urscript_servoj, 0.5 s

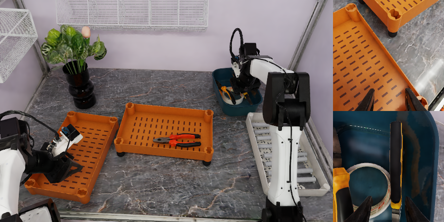R joints 1 132 109 -39 7 -16, 563 -323 54, 48 -13 -87, 18 -95 24, 46. L joints 23 45 32 -59 38 62, 175 264 104, 45 -47 -76, -72 -70 1, 39. Camera -249 -4 768, 69 -1 -72, 0 -100 1
servoj([0.0117, 2.3039, 1.9081, -0.6761, 0.1272, -0.2773]) # right
rq_move(122) # right
servoj([0.4021, 0.7865, 0.5601, -1.0353, 0.6585, 1.0860]) # left
rq_move(140) # left

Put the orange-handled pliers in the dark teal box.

servoj([0.1119, 1.9727, 1.7793, -0.9255, -0.0958, -0.5834]) # right
rq_move(55) # right
rq_move(139) # left
